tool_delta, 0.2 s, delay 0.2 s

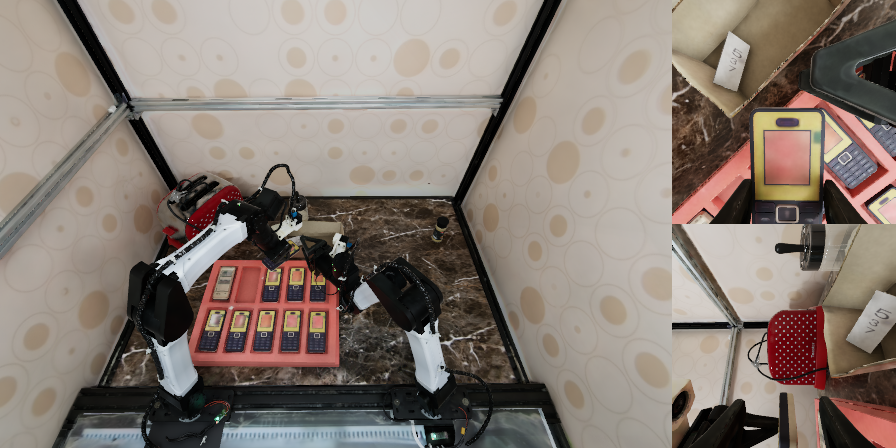R -93 745 540, -68 0 73, 0 100 0, 56. L -163 731 500, 19 95 23, 72 2 -69, 49. Camera 885, 0 77 64, 100 0 0

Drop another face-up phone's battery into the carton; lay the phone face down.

R481500501500496500501 L500503499498501501489
